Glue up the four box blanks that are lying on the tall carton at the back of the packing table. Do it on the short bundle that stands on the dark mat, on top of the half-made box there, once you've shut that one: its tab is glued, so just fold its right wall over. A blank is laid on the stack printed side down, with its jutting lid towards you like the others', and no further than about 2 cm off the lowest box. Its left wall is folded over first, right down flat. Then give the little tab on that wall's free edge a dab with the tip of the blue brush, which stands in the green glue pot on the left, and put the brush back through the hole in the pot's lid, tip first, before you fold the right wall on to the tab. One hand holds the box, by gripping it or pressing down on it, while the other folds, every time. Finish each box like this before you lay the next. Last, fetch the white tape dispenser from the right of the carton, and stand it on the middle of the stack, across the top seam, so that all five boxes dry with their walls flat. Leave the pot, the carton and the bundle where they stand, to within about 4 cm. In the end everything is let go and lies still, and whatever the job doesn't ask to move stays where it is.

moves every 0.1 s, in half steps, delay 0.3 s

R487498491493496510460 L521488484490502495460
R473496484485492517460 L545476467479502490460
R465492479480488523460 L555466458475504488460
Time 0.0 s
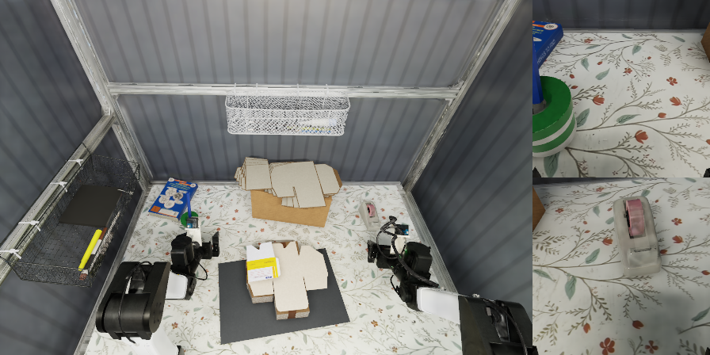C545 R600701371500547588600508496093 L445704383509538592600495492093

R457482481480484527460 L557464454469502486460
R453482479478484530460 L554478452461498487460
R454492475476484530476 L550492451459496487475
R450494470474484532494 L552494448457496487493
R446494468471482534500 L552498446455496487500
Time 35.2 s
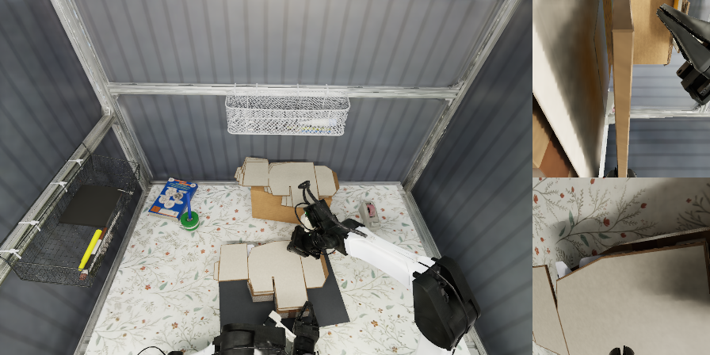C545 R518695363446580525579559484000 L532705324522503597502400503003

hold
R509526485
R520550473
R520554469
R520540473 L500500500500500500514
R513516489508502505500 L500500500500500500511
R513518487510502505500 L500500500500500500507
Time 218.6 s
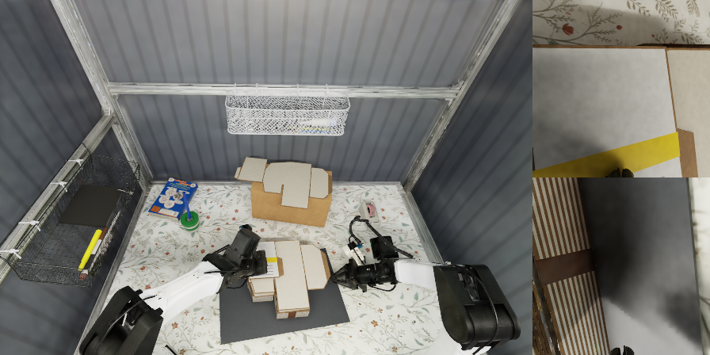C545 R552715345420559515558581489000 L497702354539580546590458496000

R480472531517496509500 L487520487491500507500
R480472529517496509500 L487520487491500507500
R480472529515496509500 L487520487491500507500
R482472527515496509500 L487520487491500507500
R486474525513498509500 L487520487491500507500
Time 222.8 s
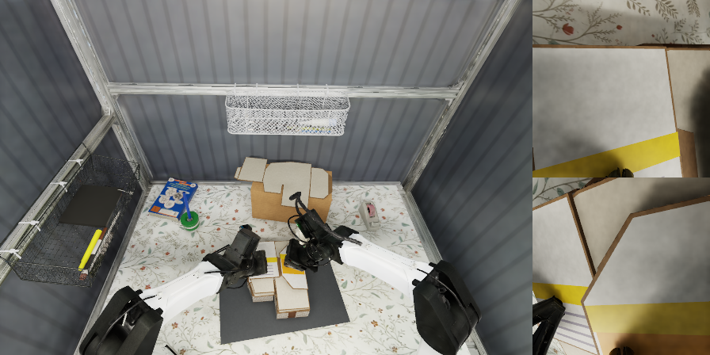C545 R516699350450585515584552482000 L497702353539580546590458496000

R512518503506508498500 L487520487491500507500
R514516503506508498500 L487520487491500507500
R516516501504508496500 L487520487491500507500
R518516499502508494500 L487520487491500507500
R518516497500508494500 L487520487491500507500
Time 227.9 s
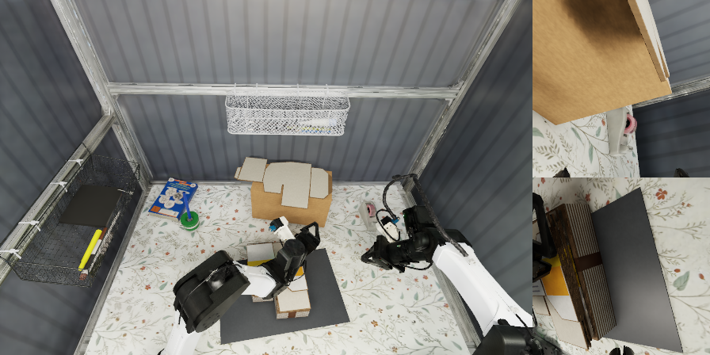C545 R571683348445579526578560483000 L538689379548516586541409493059

R502504498 L508434523520494477500
R502504498 L505430520518494479500
R502504498 L505430518518494479500
R502504498 L505432518518494479500
R502504498 L505432518518496479500
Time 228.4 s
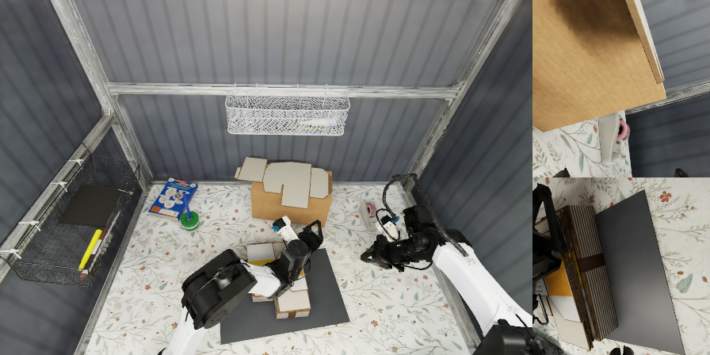C545 R571682348445579527578560484000 L540689380547512587538408492059

R502504498 L503440516515496481500
R502504498 L499460510511498487500
R502504498 L498480506507498492500
R502504498 L500492502
R502504498
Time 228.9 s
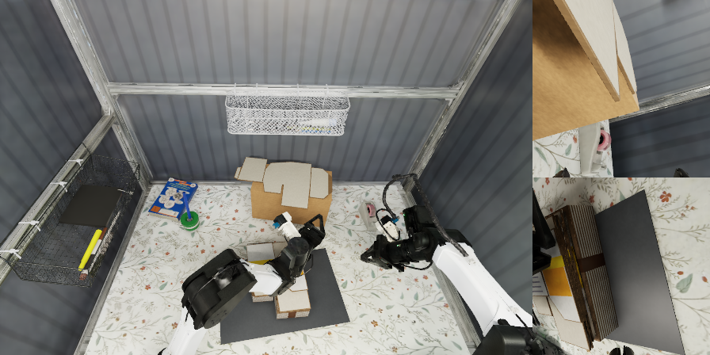C545 R571682348445579527578560484000 L542681382546503589531406487059

R502504498
R502504498
R502504498
R500504498
hold
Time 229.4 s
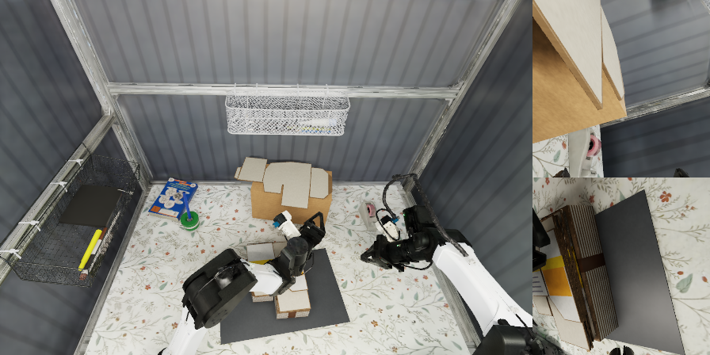C545 R571683348445579526578560483000 L542680382546501589530406485059

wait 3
L489502513494502494481
L478502524491504483481
L467502538486506477490
L463502541484508473500
L478502524487510479500
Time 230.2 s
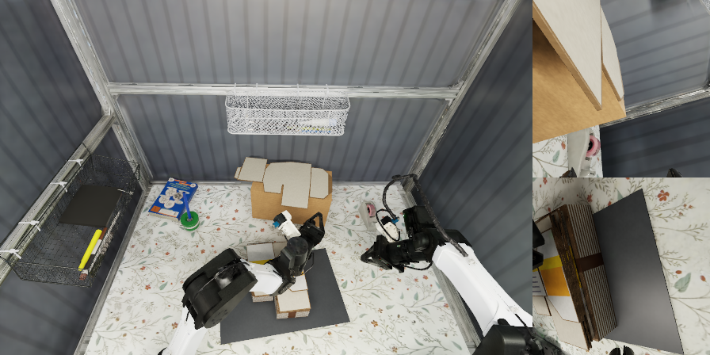C545 R571683348445579526578560483000 L541680383546500589528405486041

L487502517487512479500
L491502511487512479500
L489502513487512479500
L487502513491508485500
L489502511493508487500
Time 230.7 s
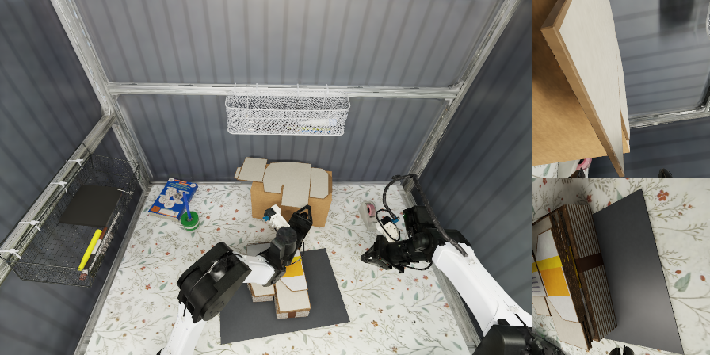C545 R571683348445579526578560483000 L535680390547501588514401493041

L493502508493508487500
L491502507493508487500
L489502511493506487500
L487502511493506487500
L491502509493506489500
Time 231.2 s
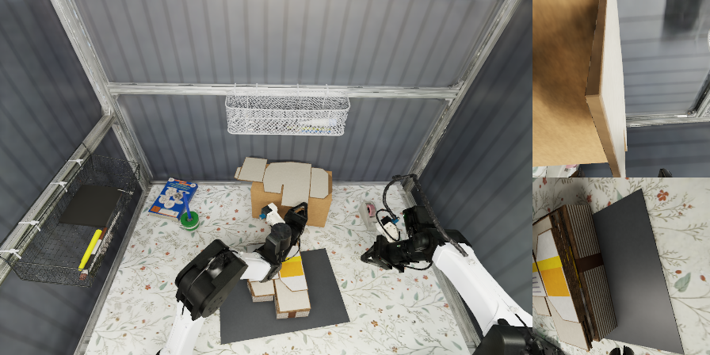C545 R571683348445579526578560483000 L532680393549501587506400497041

L496502506495506492500
L500502502496506494500
L502502500498504496500
hold
hold
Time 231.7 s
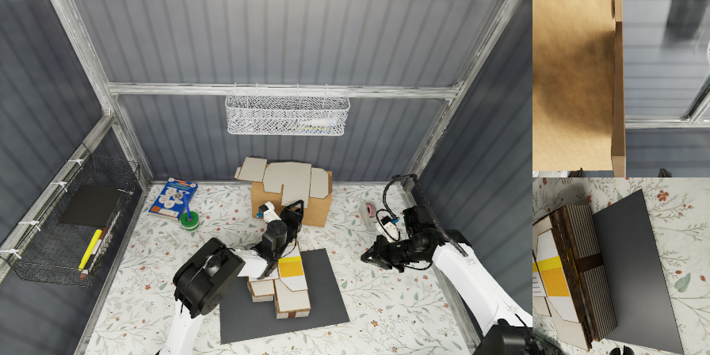C545 R571683348445579526578560483000 L530680395550501587501400500041

hold
hold
hold
hold
hold
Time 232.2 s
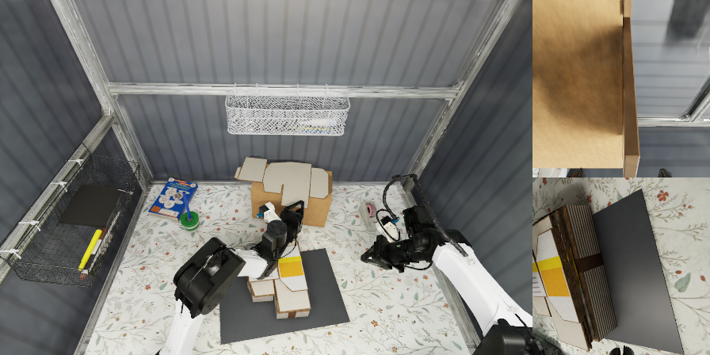C545 R571683348445579526578560483000 L531680395551501586500400501041

hold
hold
hold
hold
hold
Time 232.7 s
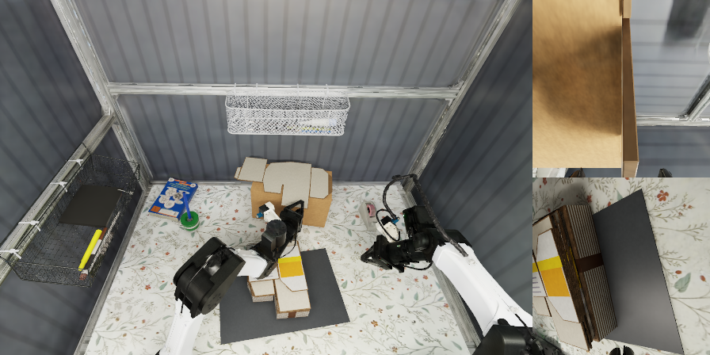C545 R571683348445579526578560483000 L531680395551500586500400501041

L500500500500498502481
L500498498500498504481
L500498498500498504468
L500498498500498504477
L500498498500498504493
hold
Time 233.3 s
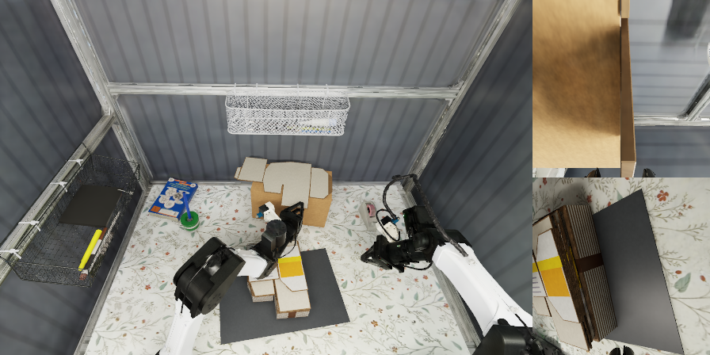C545 R571683348445579526578560483000 L531680395551500586500400501008

hold
hold
hold
hold
hold
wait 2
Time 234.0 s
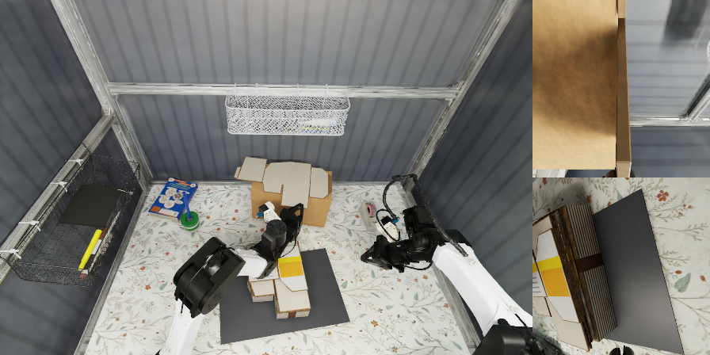C545 R571683348445579526578560483000 L530680395551500586501400500003

L498472494502500500498
L499446490504500498498
L499422482508500499498
L500404472512502495498
L502416446512500495498
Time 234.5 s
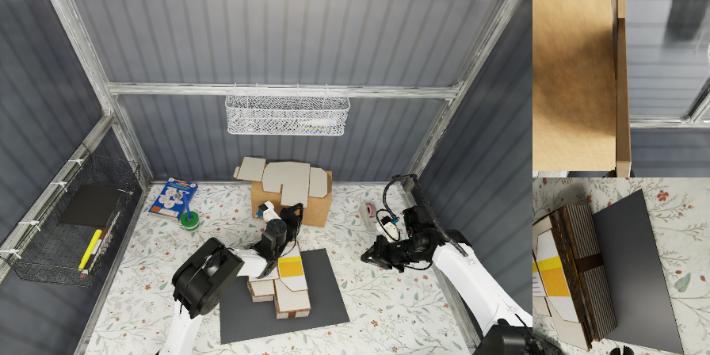C545 R571683348445579526578560483000 L530679395550503587502400502003

L501442426508498495498
L499472410504494496498
L499488438502494498498
L492488441502492496498
L489484435504492494498
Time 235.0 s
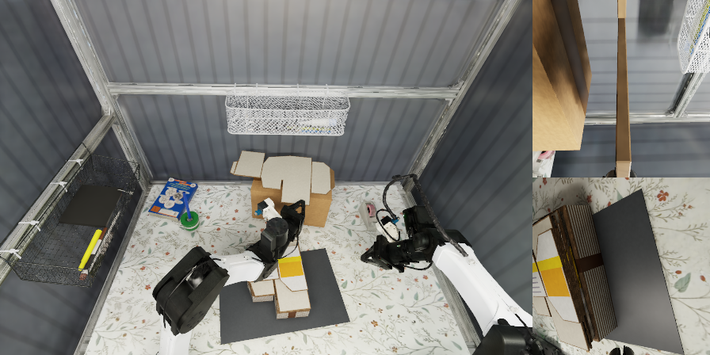C545 R571683348445579526578560483000 L531667384549500587502400499003

L484484419504490494498
L493478437507494492498
L492474439507492490498
L489478437505490492498
L484484421505488492498
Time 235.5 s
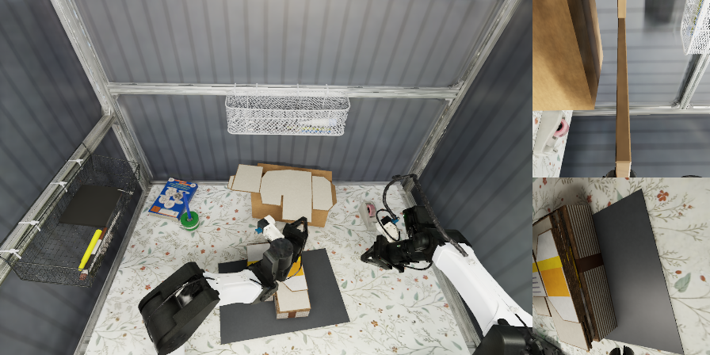C545 R571683348445579526578560483000 L531668369547503588505400501003

L490480439505492490498
L488482441505492490498
L484486439503490492498
L484488423503488492498
L490484439503492490498
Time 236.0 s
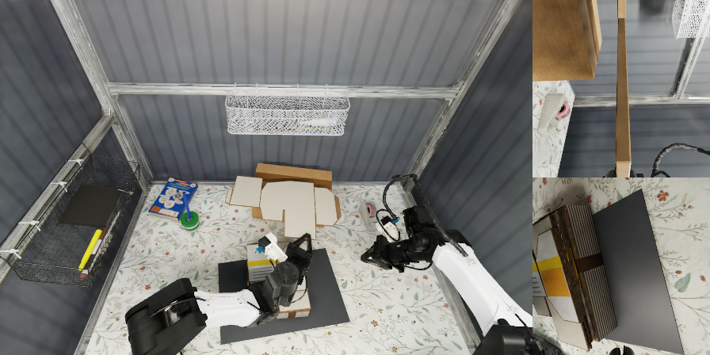C545 R571683348445579526578560483000 L530667356543503590505400501003

L486496445501490492498
L482510443498488494498
L481520426498486494498
L485536427499488492498
L480552442499486490498
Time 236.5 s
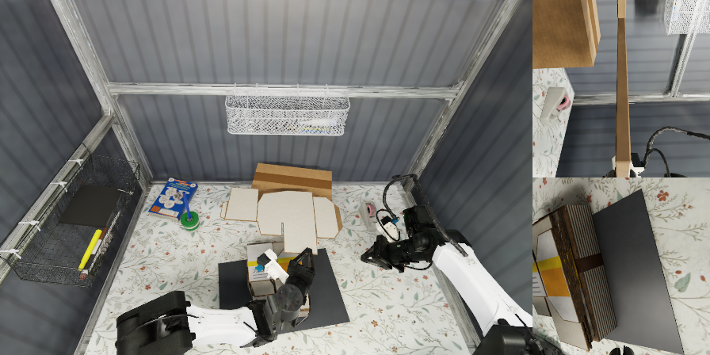C545 R571683348445579526578560483000 L529667343539503592506400501003

L479566456497484488498
L483580465497484490498
L484582469497486488498
L484582473497488486498
L485554483497490486498
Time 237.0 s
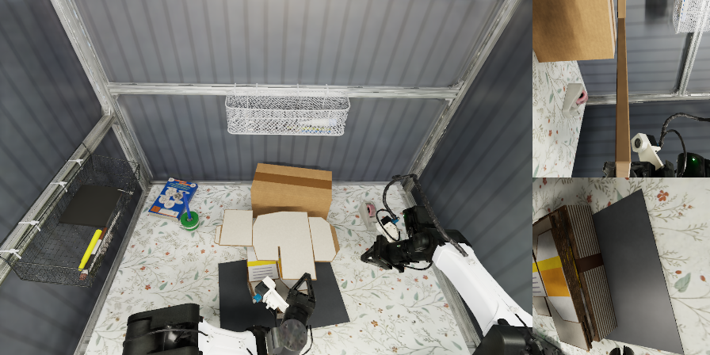C545 R571683348445579526578560483000 L528677329534504594508400502003

L489544489499494484498
L490538493499496484498
L492552495499498488498
L494558494499500490498
R471502508 L496548496499500490498
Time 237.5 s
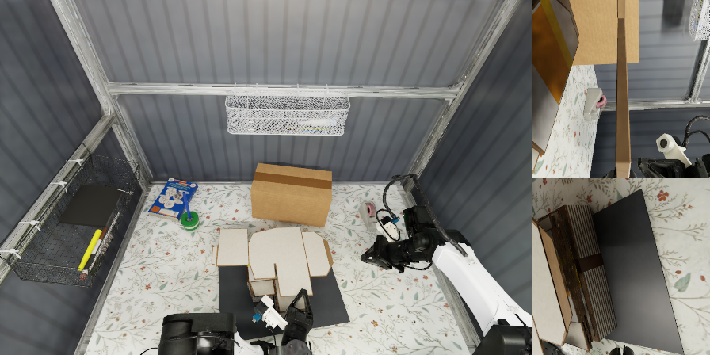C545 R571683348445579526578560483000 L527689325529504596506400503003

R443506514 L496542496499502490498
R420510520500498498500 L494536498501502490498
R416514524 L494526498501502490498
R419518532 L494518498501502492498
R421520536498508498500 L496508498500502494498
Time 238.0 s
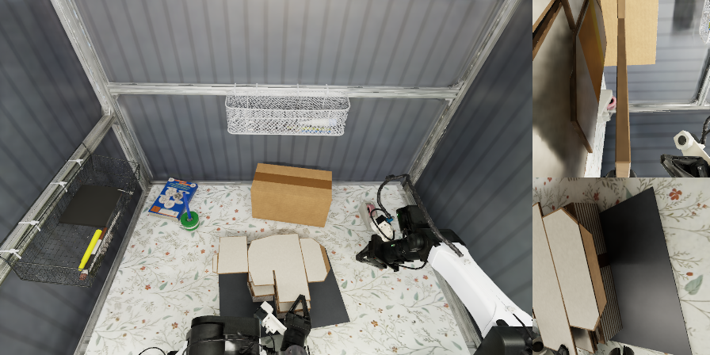C545 R564683348444579525579560486000 L526698325528504596505400503003

R421516540498508500500 L496508498
R419510544502508500500 L496510498
R416502548504508500500 L496512498
R414498548506506500500 L498508498
R414498548506506500500 L500504498
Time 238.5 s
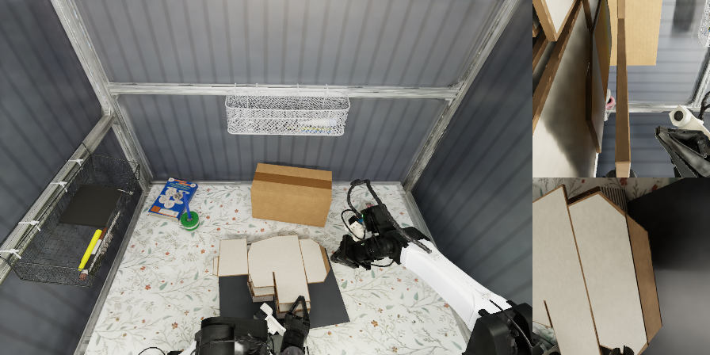C545 R547688350445581521580559486000 L526699325528503596502400503003

R419500544506506500500
R441500538506508500500
R451500535504508500500
R457498533504508500500
R455498533504504500500
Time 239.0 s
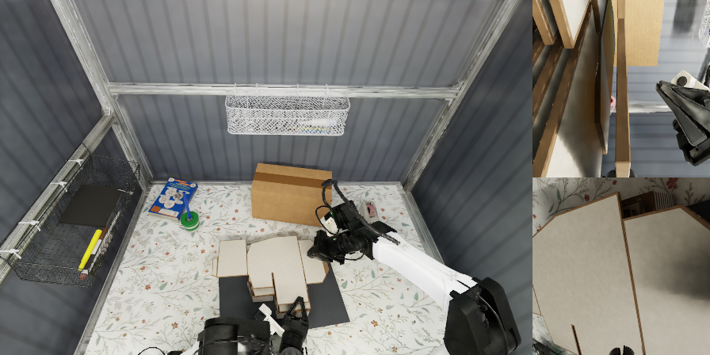C545 R530689355444580521580559487000 L525700325528503596502400503003

R458500527
R464500525
R470500522
R472498522504504498500
R472498522504504500500
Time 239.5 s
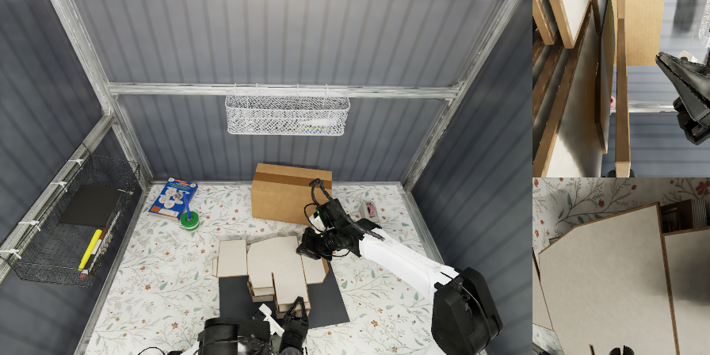C545 R524690357445580521580559486000 L525700325528503596502400503003

R472500522
R474502520
R481500519
R485498519
R489496517
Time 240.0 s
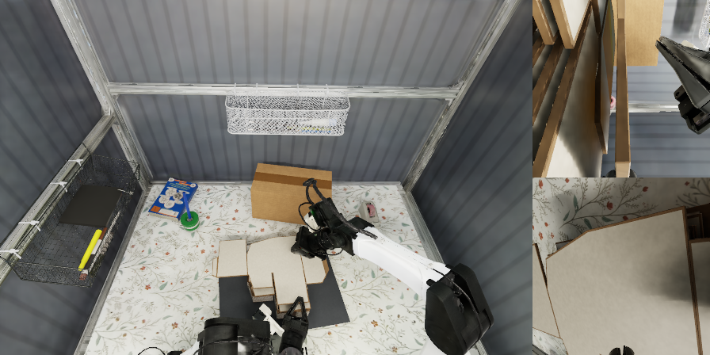C545 R520690358445580522580559486000 L525700325528503596502400503003

R489498517
R489498517
R489498517
R491498513
R493500508
R498500504
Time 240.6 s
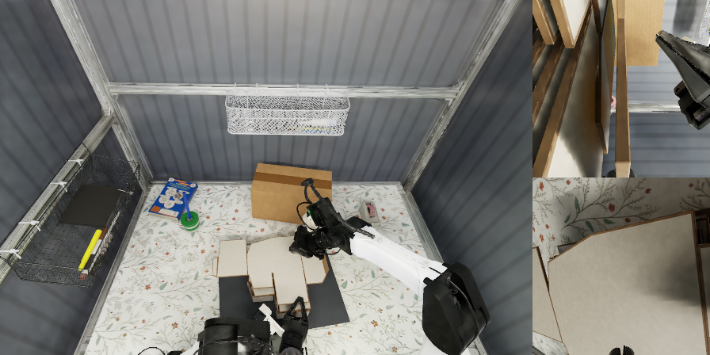C545 R519690360445580523580559486000 L525700325529503596502400503003

hold
hold
hold
hold
R508526497500502500500
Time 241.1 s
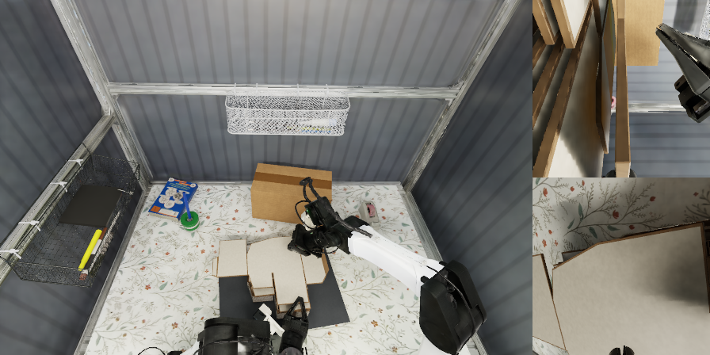C545 R518690361445580524580559486000 L525700325529503596502400503003

R516554495500506500500
R521568487 L500500500500500500514
R523564482 L500500500500500500510
R519544489 L500500500500500500507
R517536491
R517526491
R519522485
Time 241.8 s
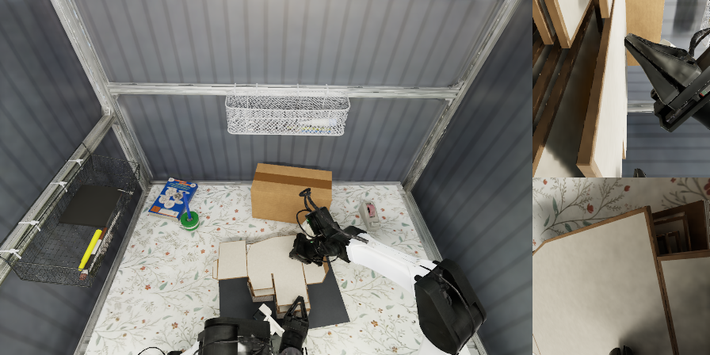C545 R520700358446581524580558484000 L525700325529503596502400502012

R521522484494502496500 L495504486
R521522482492502493500 L490504471
R523522482492502493500 L487498459498500502500
R521522482492502493500 L481488459498500500500
R521518484494502494500 L476452478491506507500
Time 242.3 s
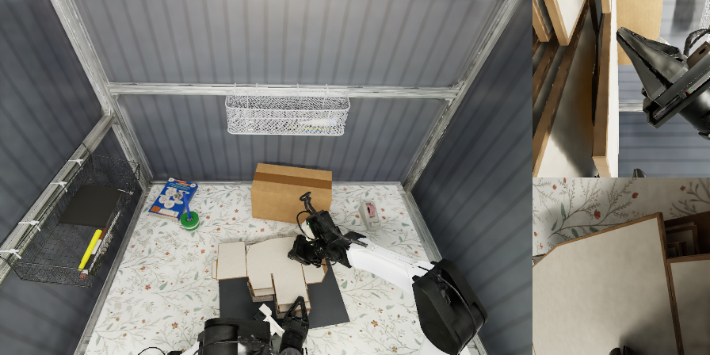C545 R519701359443578527578562487000 L526700323530503595503400502012

R519516485492502493500 L472422494487512513500
R517514487494500494500 L480420503487512511500
R513514491494500494500 L469444516486518521488
R511514491494500494500 L454480527485524539488
R509514493494500496500 L456492525487522535500
